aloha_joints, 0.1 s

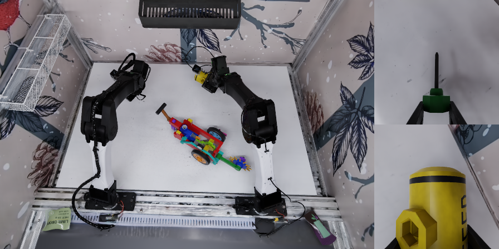R joints 20 135 112 -26 -3 -46, 576 -95 73, 61 27 -75, 76 -48 44, 60. L joints -11 128 102 -45 -32 -65, 501 299 61, 36 49 -79, 85 -53 6, 29. Camera -100 -22 908, 45 3 -89, 4 -100 -1
[-0.189, 2.232, 1.773, -0.791, -0.560, -1.130, 0.31, 0.341, 2.361, 1.953, -0.454, -0.046, -0.802, 0.64]

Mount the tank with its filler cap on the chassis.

[-0.155, 2.133, 1.813, -0.896, -0.395, -1.180, 0.00, 0.394, 2.216, 1.913, -0.547, -0.037, -0.591, 0.20]
